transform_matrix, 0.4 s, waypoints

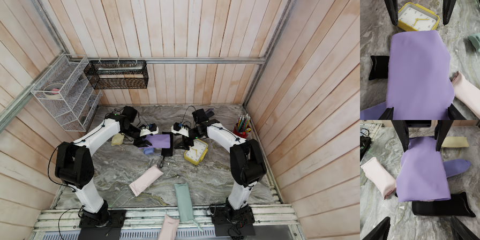R 331 -44 155, 0 82 -57, 100 0 -1, 77. L 335 88 150, -1 -68 -73, -100 0 1, 57. Camera -122 -52 880, 64 -2 -77, -2 -100 0
right matrix: 0.009 1.000 -0.001 0.331 0.566 -0.004 0.824 -0.044 0.824 -0.008 -0.566 0.155; gripper: 0.077
left matrix: 0.007 -1.000 -0.012 0.335 -0.735 0.003 -0.678 0.088 0.678 0.014 -0.735 0.150; gripper: 0.057

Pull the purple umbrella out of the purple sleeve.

right matrix: 0.014 1.000 0.004 0.334 0.564 -0.011 0.825 -0.010 0.825 -0.009 -0.565 0.144; gripper: 0.076
left matrix: 0.004 -1.000 -0.012 0.335 -0.739 0.006 -0.673 0.088 0.673 0.011 -0.739 0.150; gripper: 0.054
